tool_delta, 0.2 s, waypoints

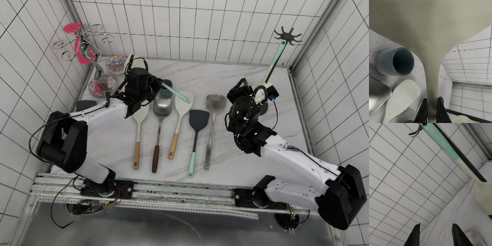R 233 568 500, 30 3 95, 64 74 -22, 36. L -90 683 611, 38 44 81, 44 -86 26, 10. Camera 867, 2 86 51, 100 -3 0

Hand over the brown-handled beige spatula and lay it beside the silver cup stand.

R528508516497502467499 L511470484517479518490
